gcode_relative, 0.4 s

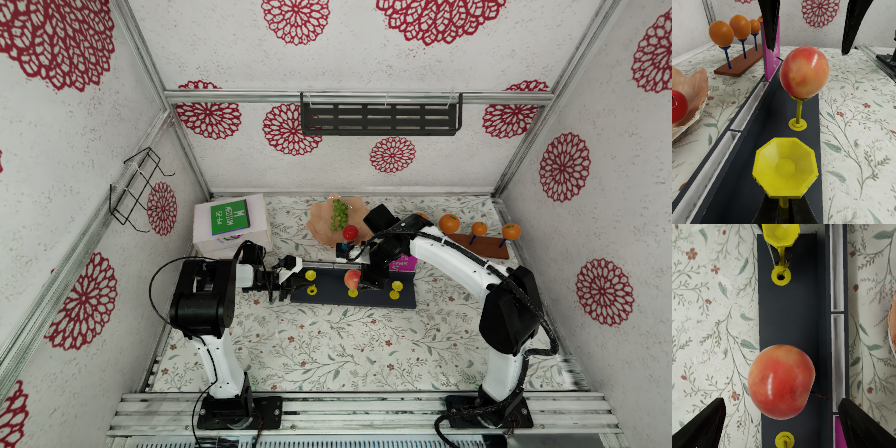R 317 -1 142, 4 42 -91, 100 -8 0, 83. L 326 149 78, 11 -96 -24, -99 -11 1, 6. Camera -115 75 894, 63 -1 -78, 0 -100 0

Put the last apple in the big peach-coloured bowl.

T1 G91 G1 X1.9 Y7.3 Z-15.4 A0.0 B0.0 C0.0 S83.6
T2 G91 G1 X0.4 Y0.0 Z-11.1 A0.0 B0.0 C0.0 S0.9
